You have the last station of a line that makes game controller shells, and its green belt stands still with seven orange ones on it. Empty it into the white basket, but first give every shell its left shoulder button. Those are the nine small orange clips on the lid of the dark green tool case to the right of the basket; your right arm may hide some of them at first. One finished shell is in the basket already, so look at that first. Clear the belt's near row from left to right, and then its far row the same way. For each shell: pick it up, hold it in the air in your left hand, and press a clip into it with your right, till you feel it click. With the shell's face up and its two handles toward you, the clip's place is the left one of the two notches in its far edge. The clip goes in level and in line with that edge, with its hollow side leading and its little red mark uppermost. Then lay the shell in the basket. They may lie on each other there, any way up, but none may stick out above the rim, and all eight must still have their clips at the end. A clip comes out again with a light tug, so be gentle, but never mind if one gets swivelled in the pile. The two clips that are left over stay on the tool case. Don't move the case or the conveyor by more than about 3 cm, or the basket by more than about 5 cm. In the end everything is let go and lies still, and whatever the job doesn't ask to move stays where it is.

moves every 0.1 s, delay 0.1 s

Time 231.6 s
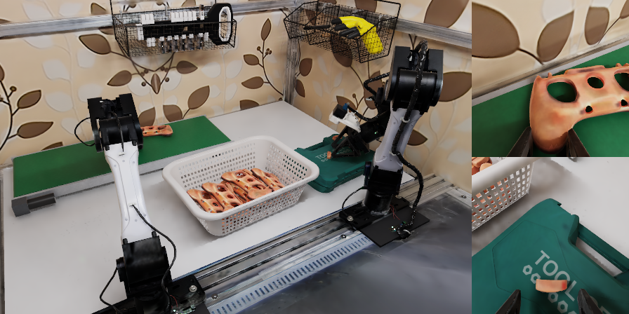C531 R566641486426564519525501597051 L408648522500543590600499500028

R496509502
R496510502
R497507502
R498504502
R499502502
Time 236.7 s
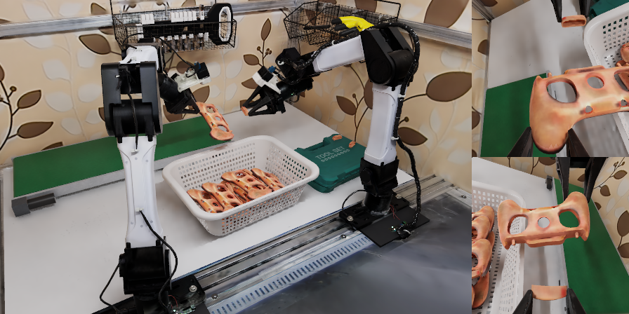C531 R501612498412540474461469587029 L467607491558568545530534411028

R486497501507496506490 L515499493497507500490
R487498502506497506490 L513499493497506500490
R488499503506497505490 L512498495498506500490
R489501502505497505490 L512498496498505500490
R490503501504497504490 L511498496498505500490
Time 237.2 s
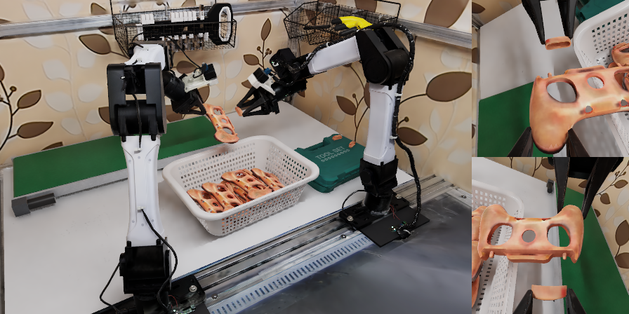C531 R497613497412538473458464583029 L471608491560569540523533409028

R491502501503498504490 L509499495497504500490
R494500502503499503490 L506498495497503500490
R496500502502499503490 L503498494497502499490
R497500502 L502498494
R497500502 L502498494
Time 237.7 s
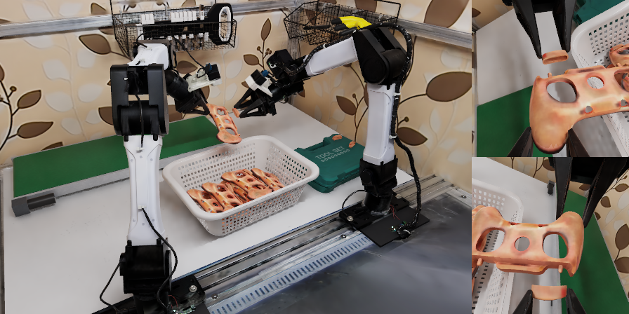C531 R495613497412537472458462582029 L473608491560570538520533408028

R498501502 L502498495
R498501501 L502498496
L502498497
L502499497
L502499499
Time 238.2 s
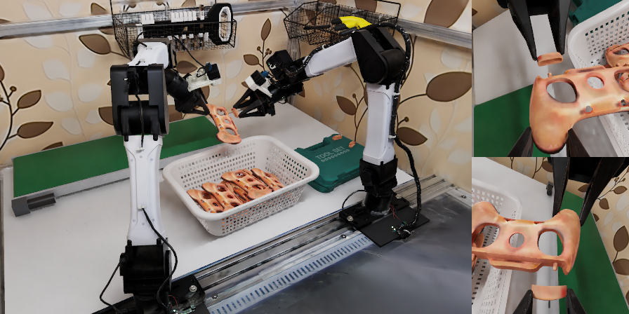C531 R495613497411536472458460581029 L474608490561571537520531407028

L502499500
L502498500
L501498500
hold
hold
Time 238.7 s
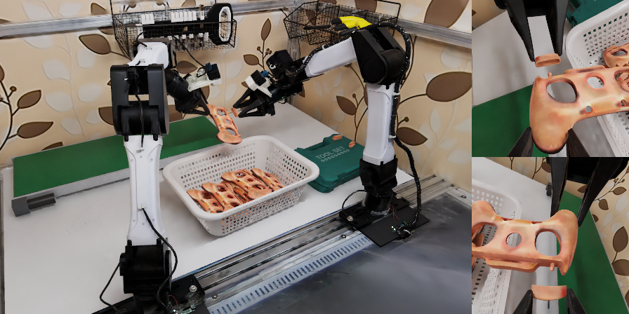C531 R494613497411536472458460581029 L474608489561570536519531407028

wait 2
R497500497499499500490
R493499495498498501490
R493498495
R494497497
R495495499
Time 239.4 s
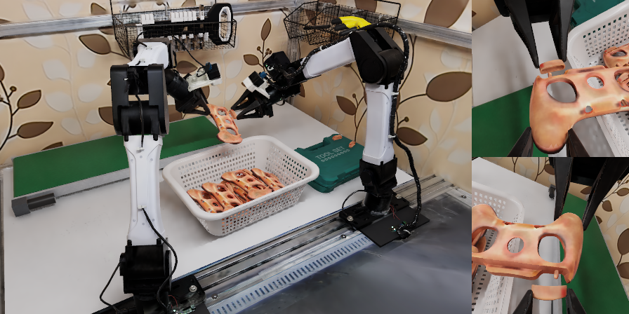C531 R493614496412535469456462581029 L474608489562570536519531407028

R495495500
R494493497 L502499501
R493491495501499502490 L505500502501501500490
R489485488502495506490 L513499503502503498490
R486479481503492508490 L521499504504505496490
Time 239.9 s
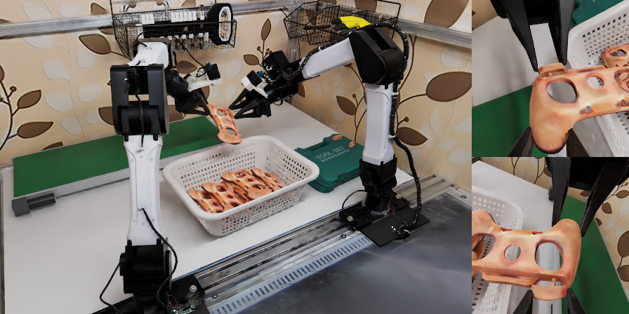C531 R491613495411534469457462582029 L474608489562570536519530407028

R485472475503488512490 L529499506504507494490
R483466468504485515490 L537499506505509493490
R483460461504481517490 L544499507506511491490
R483454456504478519490 L551499507507513490490
R483454456504479519490 L551499507507513490490
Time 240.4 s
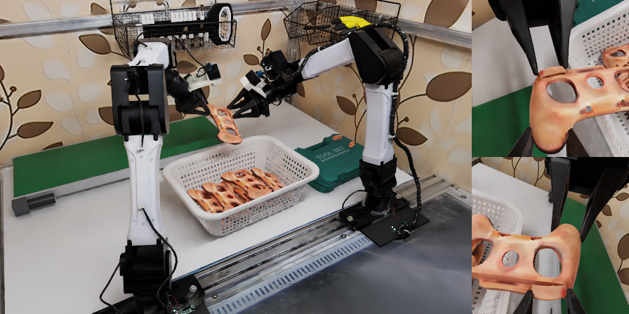C531 R490613494411533468456462581029 L474608489562570535519530407028

R483454457504479519490 L550499507507513490490
R484454457504479519490 L550499507507512490490
R484454457505479519490 L550499507507512490490
R486462465504483516490 L540499507506510492490
R488470474504487512490 L531499506505508493490
R488470473504487512490 L532499506505508493490
R490475479503490510490 L526499505504506495490
R491480484503492508490 L520499505504505496490
R493484488503494506490 L516499504503504497490
R493485488503494506490 L516499504503504497490
R494488491503496505490 L512499504503503498490
R495490493503497504490 L510499503502502498490
R496492495502498503490 L508499503502502499490
R497494497502499502490 L505499502502501499490
R497496499502500501490 L503499502
R498498501502501500490 L501499502501500500490
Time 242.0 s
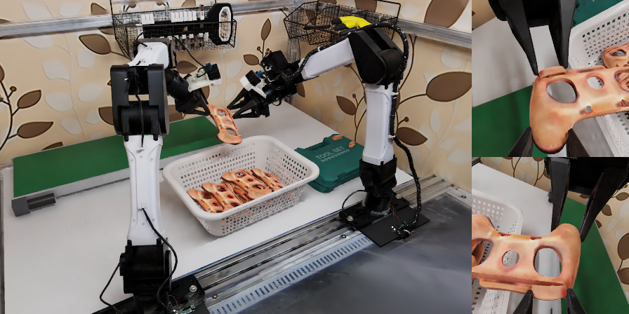C531 R490613494411533468457462582029 L474608489562570535519530407028

R499499501 L500499501
R499499501
R499499501 L500499501
R499499501
R499499501
R499499501
R499499501
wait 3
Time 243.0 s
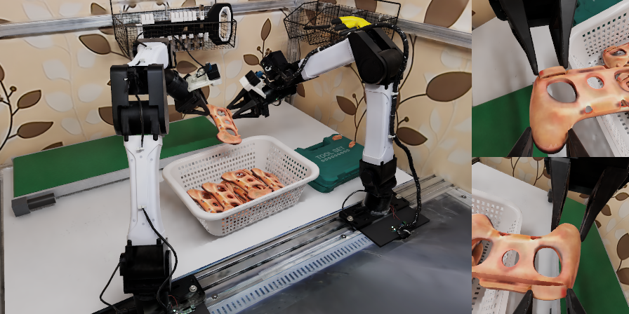C531 R490613494411533469457461581029 L474608489561570536519530407028

L501499501
L501499501
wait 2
R500499500500500499529
R500499500500500499529
R500499500500500499525
R501497501
R501496502 L500501498
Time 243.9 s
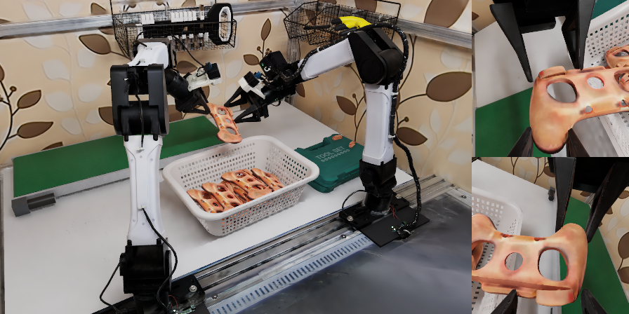C531 R490614494411535469457462582057 L474607490562569537519532407028

R501496502 L500501498
R511495508501502501500 L499501498
R522494513501504501500 L499501498
R528494523501507501500 L499503491498498499490
R531495530501510502500 L499505485498498498490
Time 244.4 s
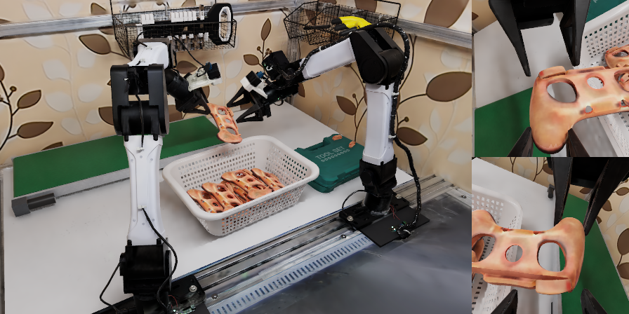C531 R493613497411536472459462583057 L474607490562570536519532407028

R525499526499509501500 L499504483498497498490
R519502527498509501500 L508500480499495495490
R516503529498509501500 L516497478501493492490
R511503526499508501500 L520498479500493492490
R506503518498505501500 L524500481501493491490
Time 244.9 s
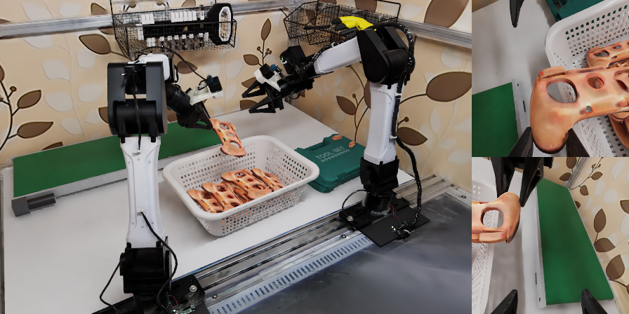C531 R502612509407535485471460587057 L477616480563571532524521405028

R501504511498503501500 L524502484501492490490
R499504508 L521504483500491490490
R498505506 L521504484500491489490
R499505505 L522504486501490488490
R499506505 L519503489501491490490
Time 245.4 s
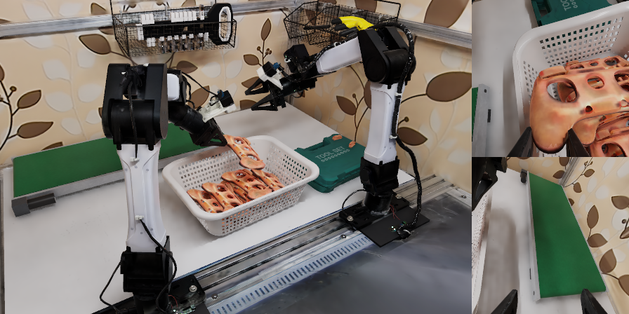C531 R504611512407534489474459588057 L486623469568566532533512406028

R499505504 L519506490501491489490
R499502503 L518507493502491489490
L514506494502492491490
L510505499502493491490
L506502505504493492490
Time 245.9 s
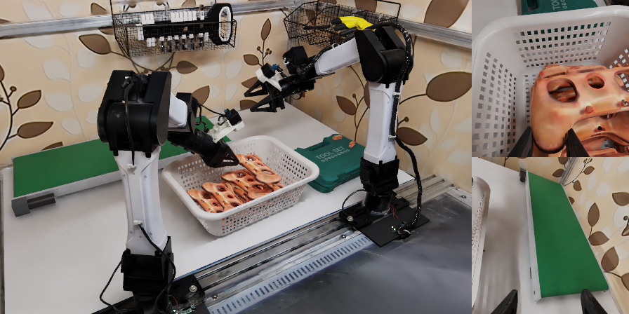C531 R503613513407534489475461589057 L494633461571562533542500409028

L504503505504493493490
L504503504503495494490
L504499505504496495490
L502499506504497496490
L501503505503498497490
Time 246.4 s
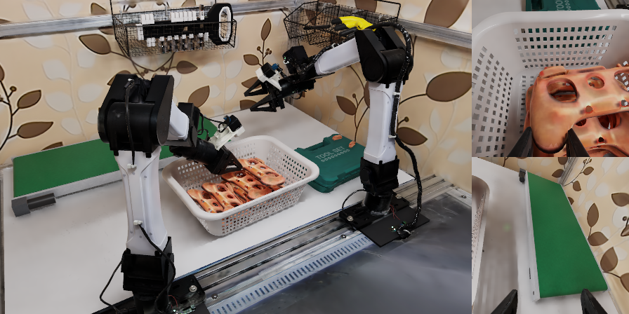C531 R503612513407534489475461588057 L495636460573557537547497412028

L501505504502498498490
L500508503502498498490
L500511502
L500511502501498498490
L500507503
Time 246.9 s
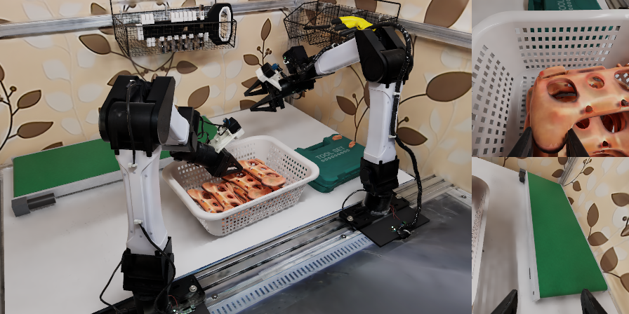C531 R503612513407534489475461588057 L495638461574556539548497412028

L500503503
L500501503
L500501502
L500502501
L499502501
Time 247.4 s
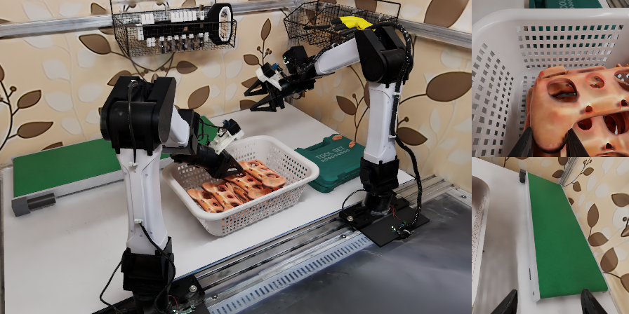C531 R503612513407534489475461588057 L496639461574555539549497413028

L499502501
hold
hold
hold
hold
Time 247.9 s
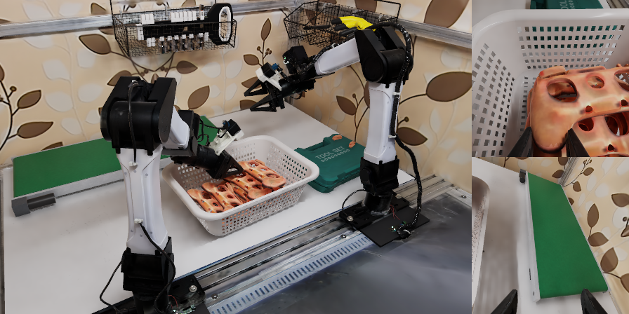C531 R503612513407534489475461588057 L496639461574554540549498413028

hold
L499501500499500500517
L500501500499500500517
L500501500499500500516
hold
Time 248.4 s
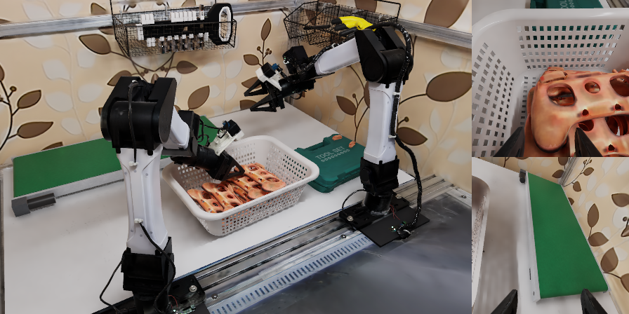C531 R503612513407534489475461589057 L496639461574554540549497413044

hold
hold
L498491499
L496482498
L494468496
L492452497
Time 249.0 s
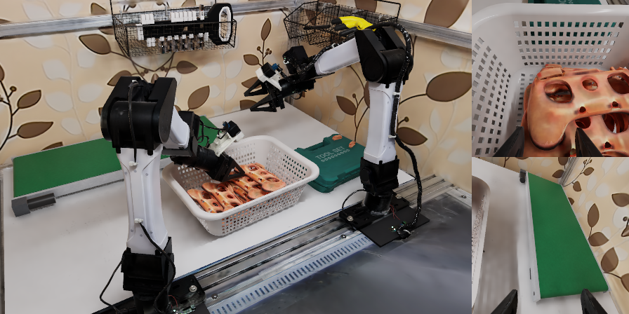C531 R503612513407534488475461589057 L496640460574555538549494413044

L489443497504500500500
L489444496504501500500
L492464494
L495482493
L497493493
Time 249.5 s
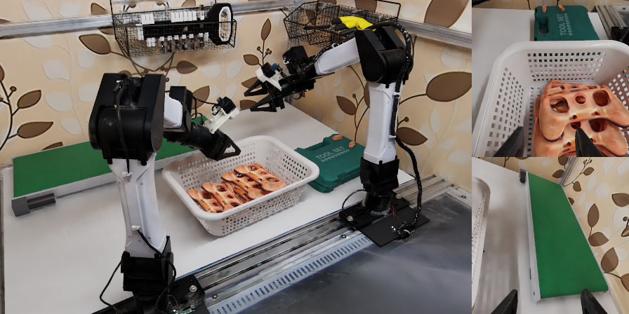C531 R503612513407534488475461589057 L493623461575553540549497413044

L497493495
L498491499
L499490501504500500500
L500492502503500500500
L500495503
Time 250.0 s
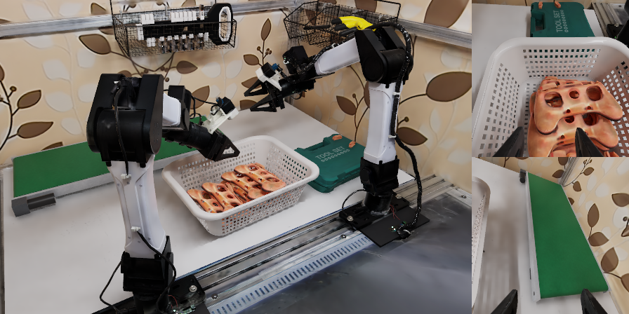C531 R503612513407534488475461589057 L492623459574555538548496413044

L500497503
hold
hold
hold
hold
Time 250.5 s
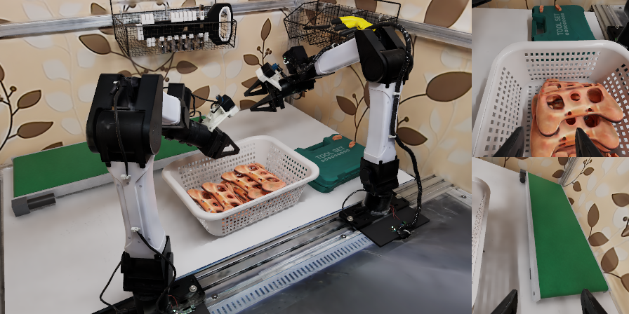C531 R503612513407534488475461589057 L492621459574554539548497412044

hold
hold
hold
hold
hold
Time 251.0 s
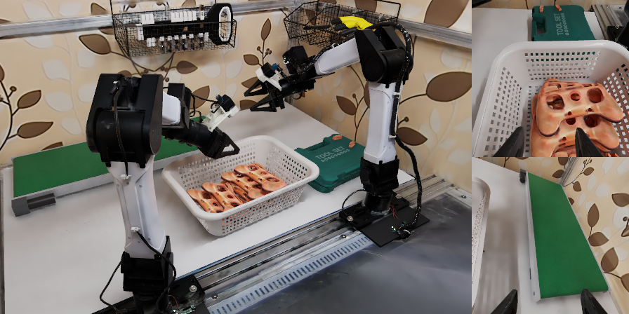C531 R503612513407534488475461589057 L492621459574554539548497412044

hold
hold
hold
hold
hold
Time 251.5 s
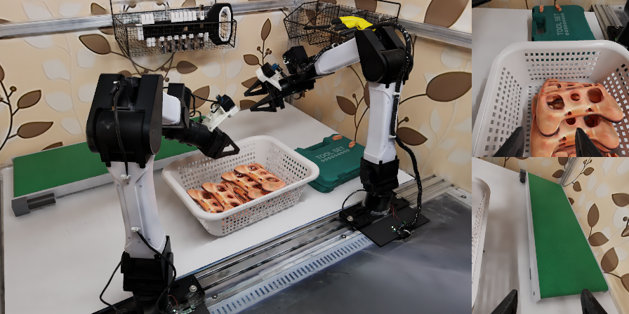C531 R503612513407534488475461589057 L492621459574554539548497412044

done
